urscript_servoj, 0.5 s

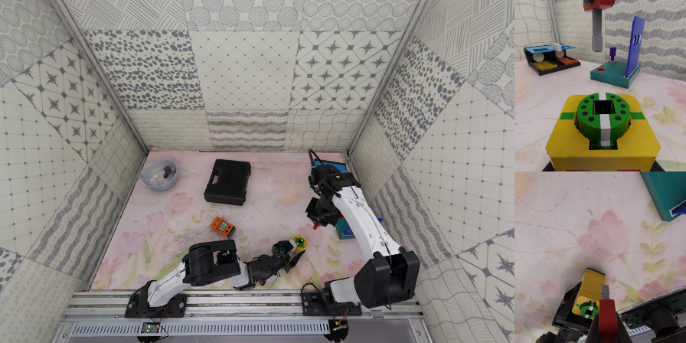R joints 10 81 76 -84 0 41, 229 -265 171, 0 1 -100, -53 -85 -1, 11. L joints -76 137 55 78 -20 0, 184 -205 49, 56 -83 -6, -83 -56 0, 52. Camera -106 -40 878, 63 -1 -78, -1 -100 1
servoj([0.1725, 1.4139, 1.3276, -1.4662, -0.0001, 0.7141]) # right
rq_move(224) # right
servoj([-1.3323, 2.3906, 0.9670, 1.3610, -0.3538, -0.0009]) # left
rq_move(113) # left

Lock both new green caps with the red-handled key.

servoj([0.2765, 1.3716, 1.3063, -1.4901, 0.0000, 0.3546]) # right
rq_move(255) # right
servoj([-1.3323, 2.3924, 0.9682, 1.3632, -0.3537, -0.0002]) # left
rq_move(145) # left
